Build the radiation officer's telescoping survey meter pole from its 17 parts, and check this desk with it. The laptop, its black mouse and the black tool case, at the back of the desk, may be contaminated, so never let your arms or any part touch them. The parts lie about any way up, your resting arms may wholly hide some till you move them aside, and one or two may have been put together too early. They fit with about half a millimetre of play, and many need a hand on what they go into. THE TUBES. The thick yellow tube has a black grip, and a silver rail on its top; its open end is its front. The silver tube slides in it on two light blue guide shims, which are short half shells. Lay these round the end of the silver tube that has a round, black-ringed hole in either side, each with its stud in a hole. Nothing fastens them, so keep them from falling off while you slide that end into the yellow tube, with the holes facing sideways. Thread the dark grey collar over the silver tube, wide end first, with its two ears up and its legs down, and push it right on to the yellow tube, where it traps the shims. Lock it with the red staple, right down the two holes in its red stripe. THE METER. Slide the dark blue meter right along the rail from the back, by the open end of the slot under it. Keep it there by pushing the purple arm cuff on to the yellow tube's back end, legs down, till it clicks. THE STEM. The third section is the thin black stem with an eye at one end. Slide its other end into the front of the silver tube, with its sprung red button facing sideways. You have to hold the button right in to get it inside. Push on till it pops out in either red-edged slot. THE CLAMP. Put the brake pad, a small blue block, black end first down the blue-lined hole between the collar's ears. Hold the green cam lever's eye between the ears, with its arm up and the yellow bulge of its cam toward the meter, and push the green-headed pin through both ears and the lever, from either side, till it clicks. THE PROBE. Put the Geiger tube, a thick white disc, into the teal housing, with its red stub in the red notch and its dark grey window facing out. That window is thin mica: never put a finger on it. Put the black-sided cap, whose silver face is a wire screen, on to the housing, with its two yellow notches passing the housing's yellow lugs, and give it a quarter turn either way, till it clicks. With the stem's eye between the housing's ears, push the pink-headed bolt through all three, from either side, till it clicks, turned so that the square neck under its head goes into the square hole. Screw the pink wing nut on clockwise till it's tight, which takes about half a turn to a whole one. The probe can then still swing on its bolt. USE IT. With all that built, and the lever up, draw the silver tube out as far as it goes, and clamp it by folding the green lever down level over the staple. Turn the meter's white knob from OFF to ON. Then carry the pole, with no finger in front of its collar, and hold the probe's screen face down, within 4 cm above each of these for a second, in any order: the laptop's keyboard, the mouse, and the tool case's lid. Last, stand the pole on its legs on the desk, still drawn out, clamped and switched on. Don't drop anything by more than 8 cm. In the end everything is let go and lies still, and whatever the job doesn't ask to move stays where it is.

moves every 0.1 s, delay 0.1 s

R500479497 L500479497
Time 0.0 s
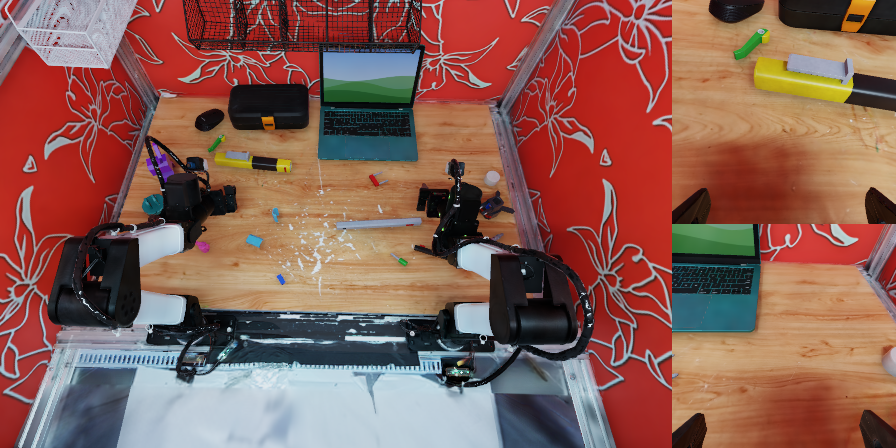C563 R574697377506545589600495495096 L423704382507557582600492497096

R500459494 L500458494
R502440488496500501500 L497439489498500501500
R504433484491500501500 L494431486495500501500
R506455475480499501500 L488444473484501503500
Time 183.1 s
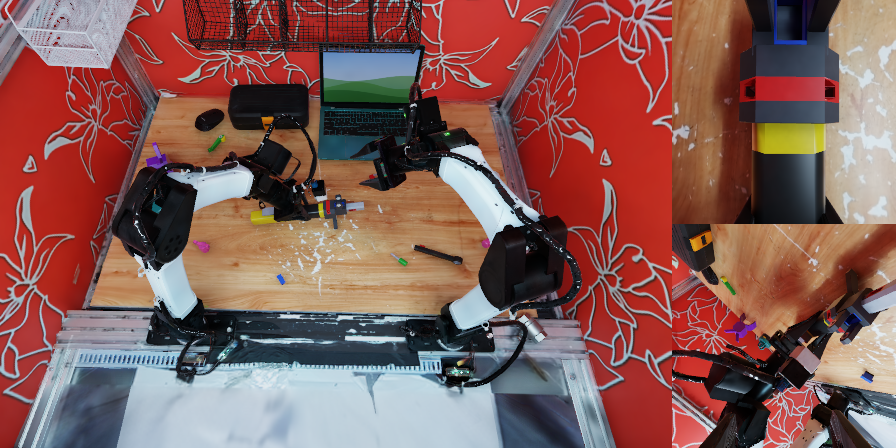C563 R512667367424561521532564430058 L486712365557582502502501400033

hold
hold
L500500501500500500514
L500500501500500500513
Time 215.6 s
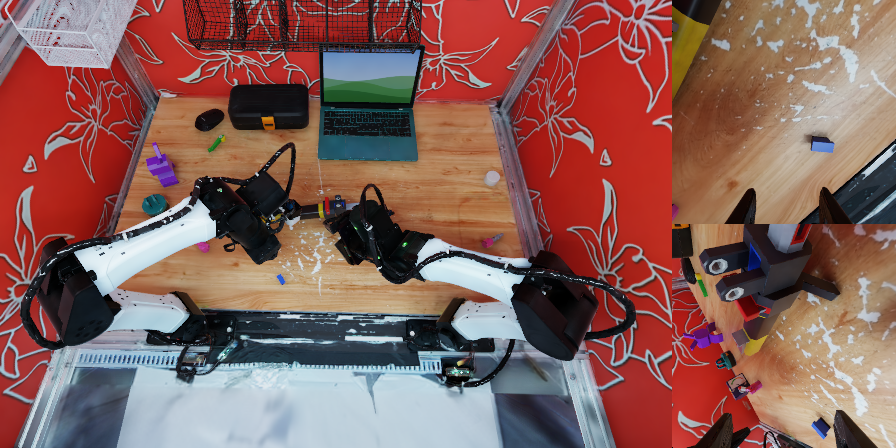C563 R497694340437562547540577451062 L462695328516598508560497420040

L512504489508508493500
L517502493507504493500
L515501495506501493500
L512499497506499493500
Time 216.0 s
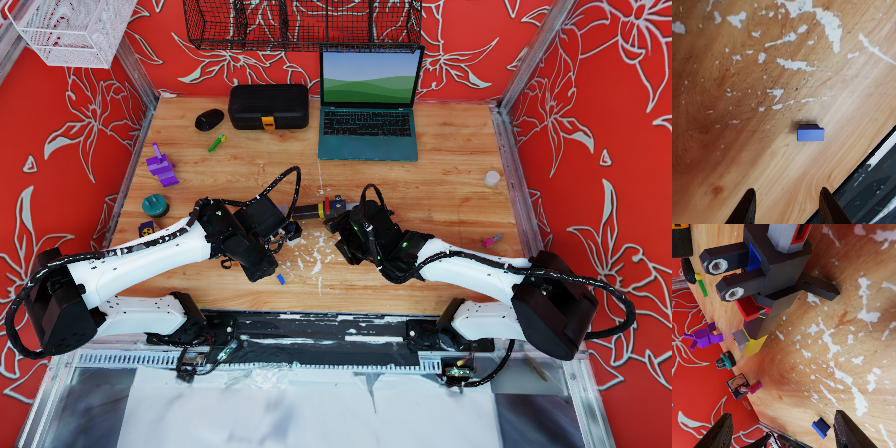C563 R497694340437562547540577451062 L463700322516598509551499414040

L511496499505498493500
L510495500505498493500
L510496500504498493500
L509496499504498493500
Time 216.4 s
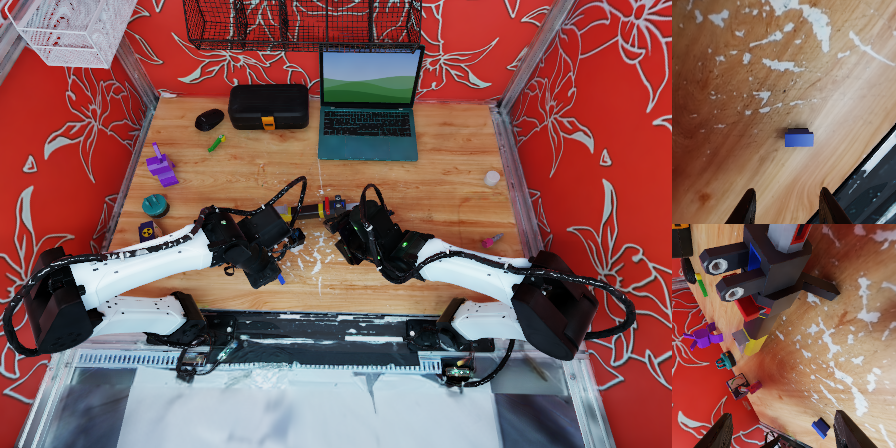C563 R497694340437562547540577451062 L464703320517598510550500413040

L509496498504498494500
L509494500504498493500
L508493502504498493500
L506492504504498494500
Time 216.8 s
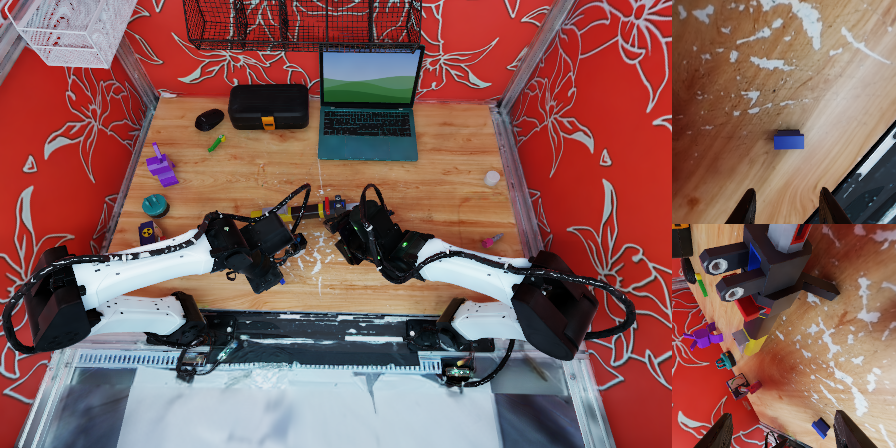C563 R497694340437562547540577451062 L465704318517598510550500413040

L506491504504498494500
L506490504503499494500
L506490504503499494500
L505492504503499495500
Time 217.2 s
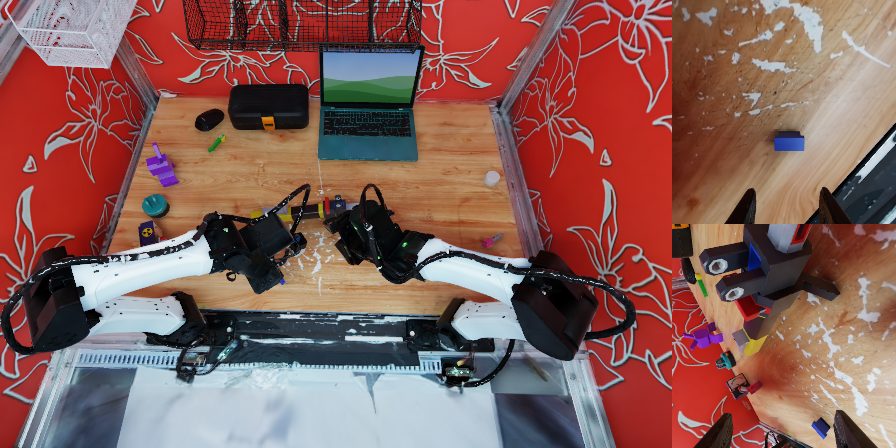C563 R497694340437562547540577451062 L465704318518598512551501414040

L504495503502499496500
L502498502
hold
hold
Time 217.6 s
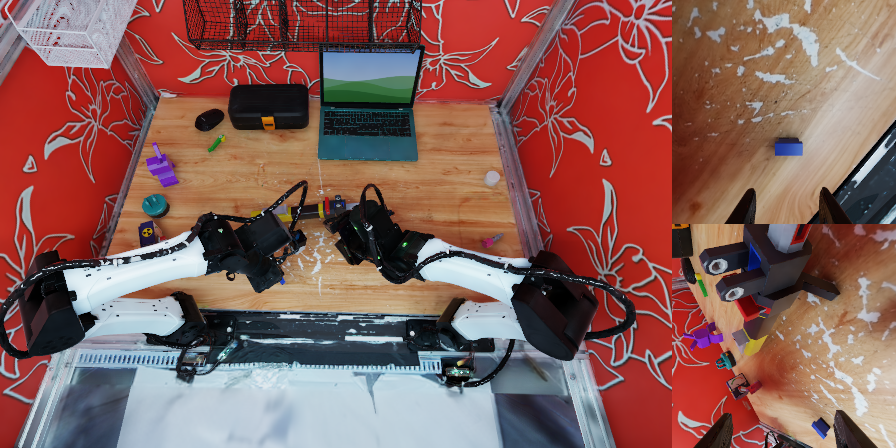C563 R497694340437562547540577451062 L467702319522596514551501414040

hold
hold
L502511500
L503519501
L504523502
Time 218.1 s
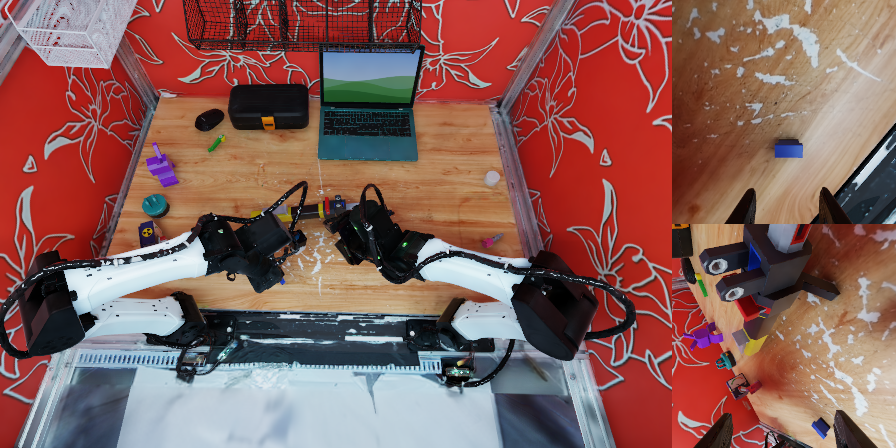C563 R497694340437562547540577451062 L467703319523596514551501414040

L505519503
L507515504
L508512504
L506512503
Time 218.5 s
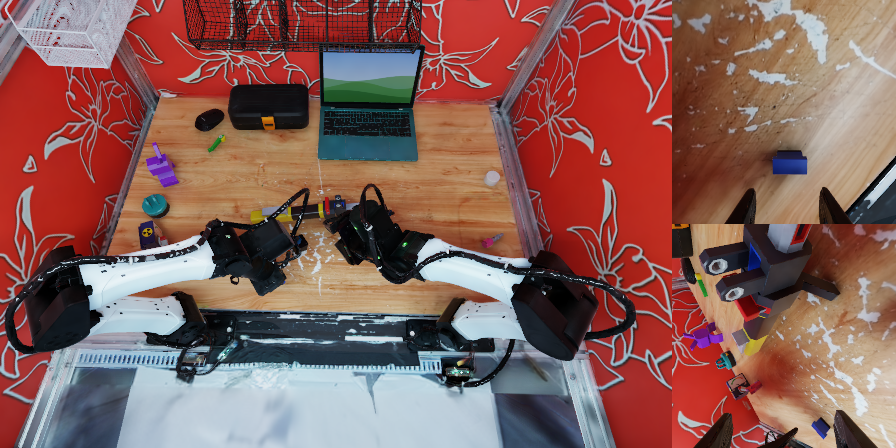C563 R497694340437562547540577451062 L467709319522597514552501414040

L504511502
L503510502
L503510501
L503511501
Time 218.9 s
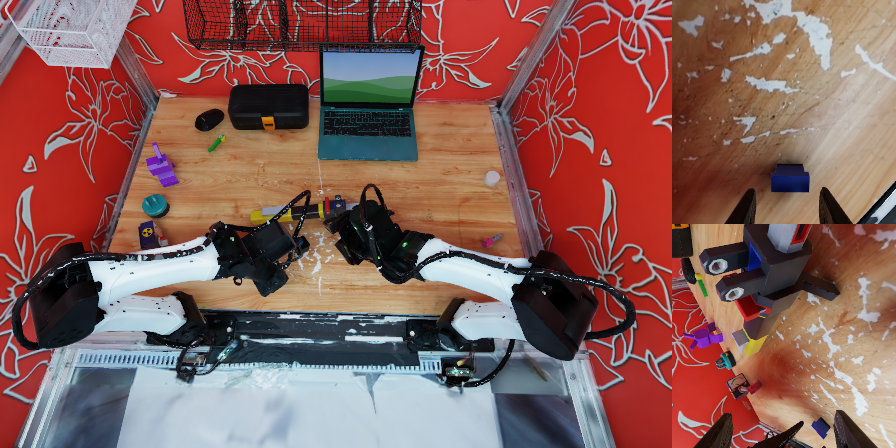C563 R497694340437562547540577451062 L468712320523596514552501414040

L502510501
L502507501
L502505501
L501503500
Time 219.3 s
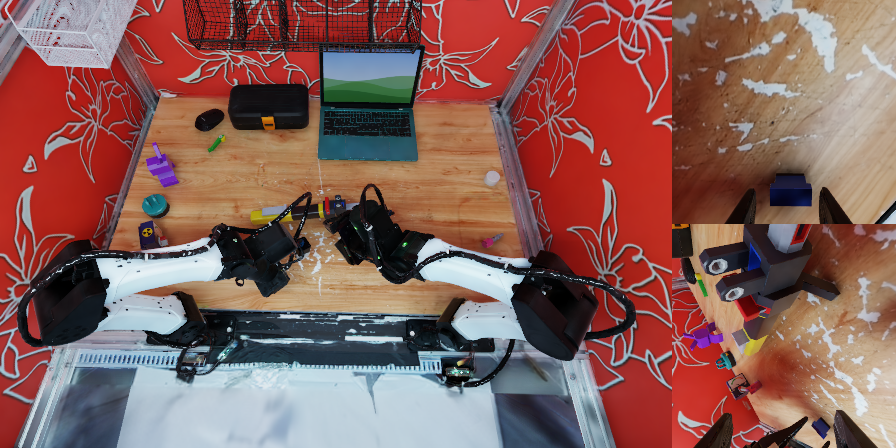C563 R497694340437562547540577451062 L469714320523596515552501414040

L500503499
L499504499
L499504499
L499503499
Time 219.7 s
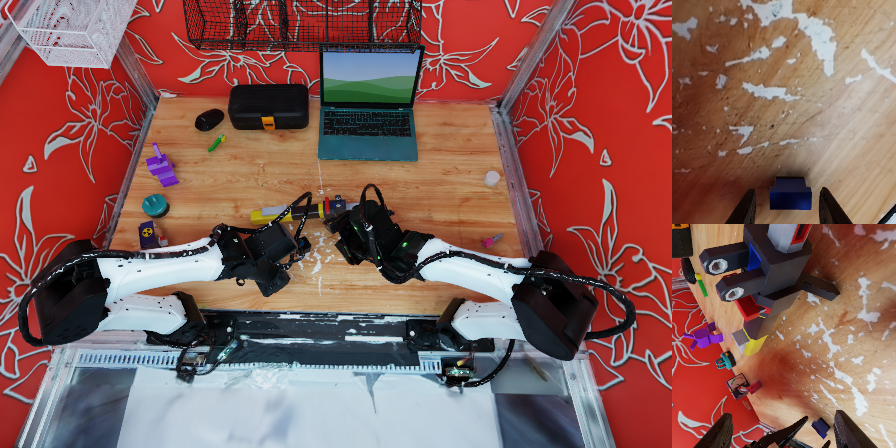C563 R497694340437562547540577451062 L469714320523596515552501414040

L500502499
hold
hold
L500500500500500499480
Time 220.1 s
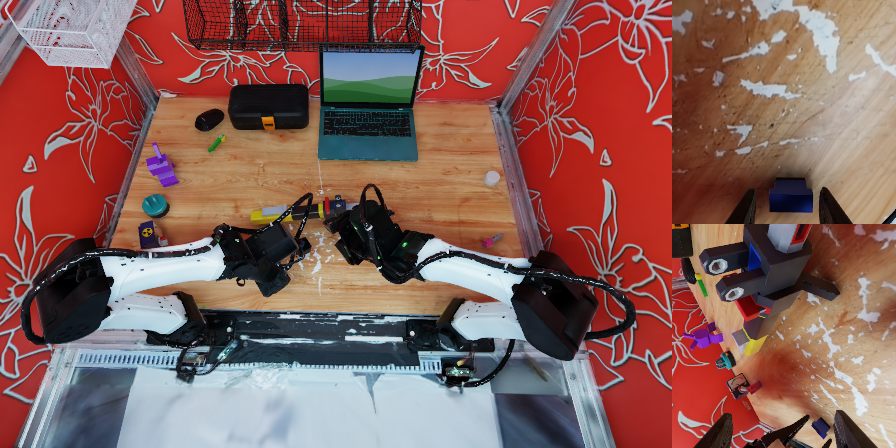C563 R497694340437562547540577451062 L469715320522596514552501414040

L501500500500500499480
L500500500500500499489
hold
hold
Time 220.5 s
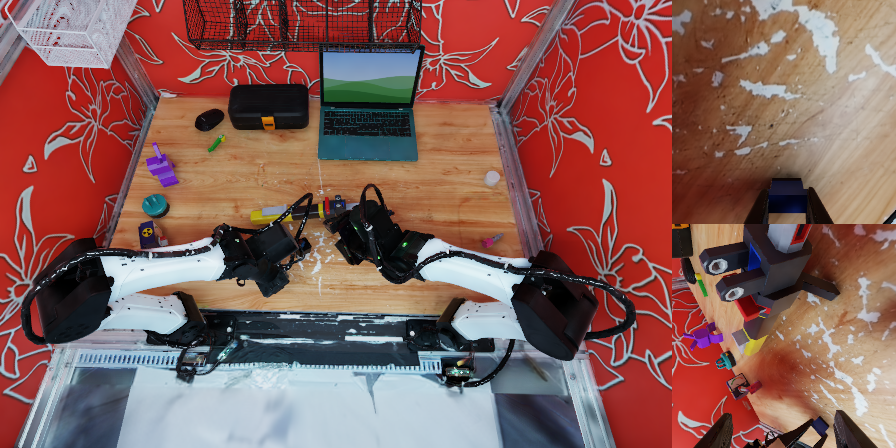C563 R497694340437562547540577451062 L469715320522596514552500414024

hold
L500499500501500500506
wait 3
R511505497494505498500 L500485500
R522510493489511497500 L499470500
R525506490489511497500 L492458503
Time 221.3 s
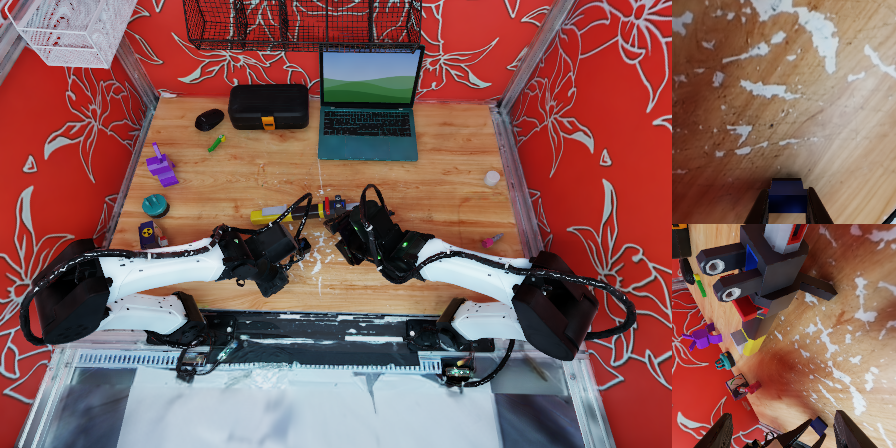C563 R498694340438563546540576449062 L468714320523596514552500414024

R525502488492509498500 L485452506
R522501489495506497500 L479458505
R517492488502499499500 L481463512497495502500
R511482487508493500500 L489465519495490502500
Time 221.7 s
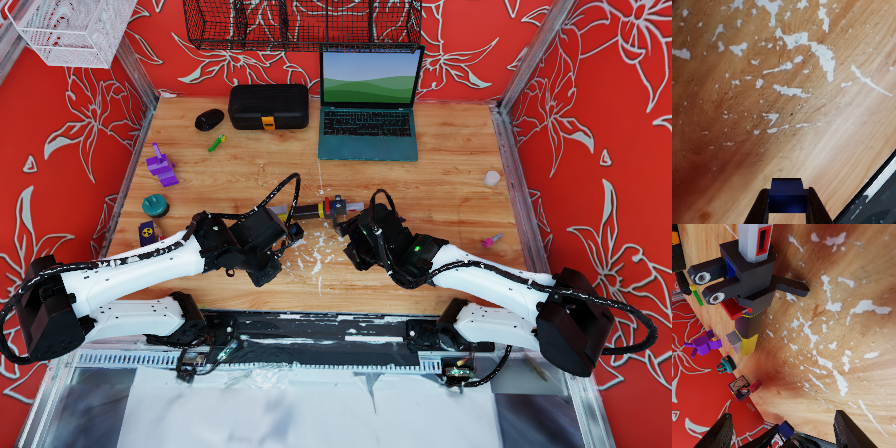C563 R503692336440565546536574443062 L466701323525595518555501416024

R507486491508493500500 L504469528496484500500
R503494495505495498500 L516475531496481499500
R502505497501497497500 L513487520496485499500
R501508497499498496500 L514488523496482498500
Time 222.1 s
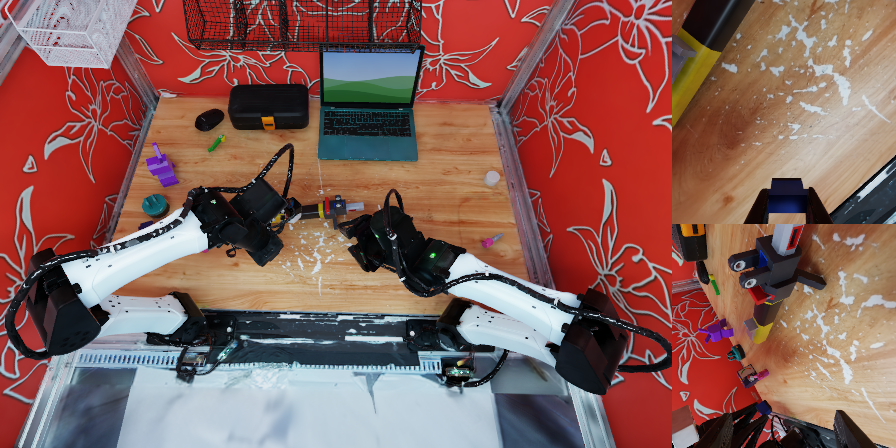C563 R505686334436560548537579451062 L468692332523596519566499425024

R501508498499498497500 L516485528497479497500
R501506498 L515485525499483498500
R501505499 L517484528499481497500
R501503499 L516484530499479498500
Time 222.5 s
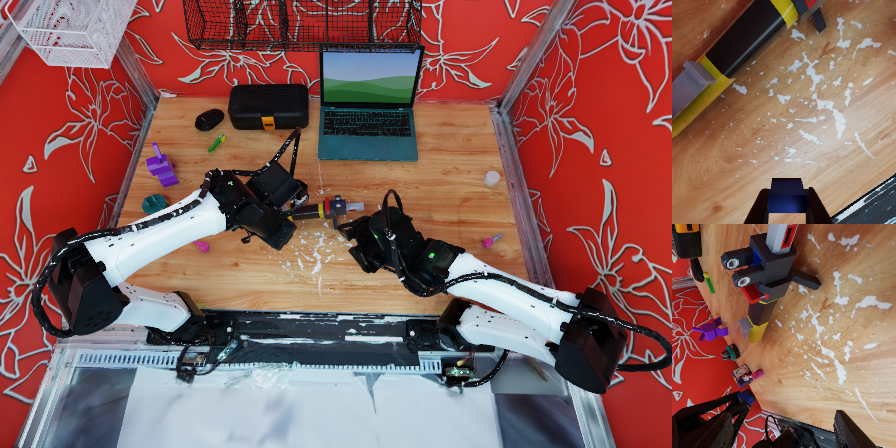C563 R506687333436561547539578451062 L473689338522596519577495437024

R501503500 L513486527499482499500
L514486530499480499500
L514486531499478499500
L511488527499482499500
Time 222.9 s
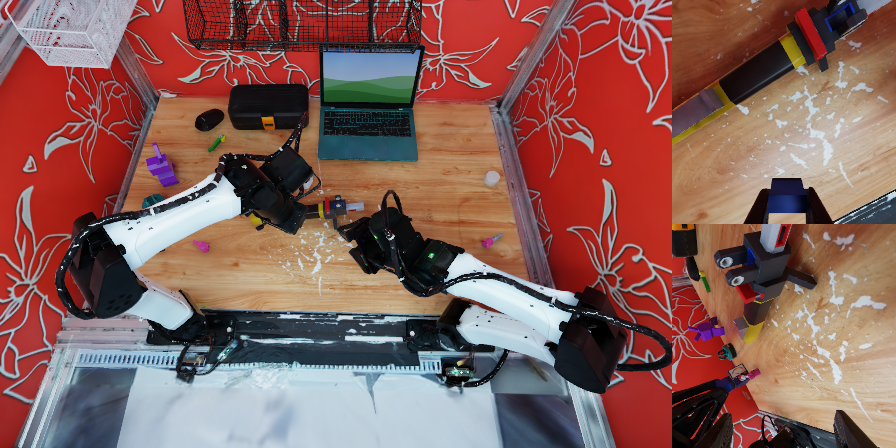C563 R506688333437562546540577451062 L480686346521595521587492451024

L512488530499480499500
L512488531498478500500
L510489527499482500500
L511489529499480500500
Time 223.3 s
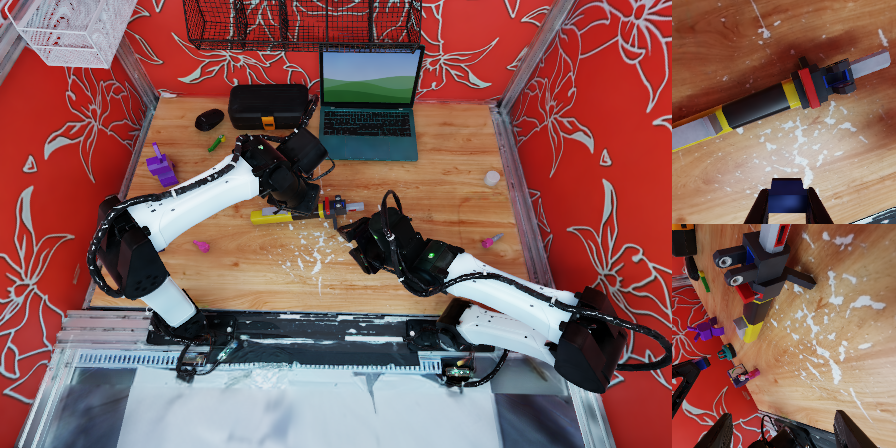C563 R506688333437562546540577451062 L487682354520595523594488467024

L510488529498477500500
L507490526499481501500
L513495525499481501500
L515500521497480502500
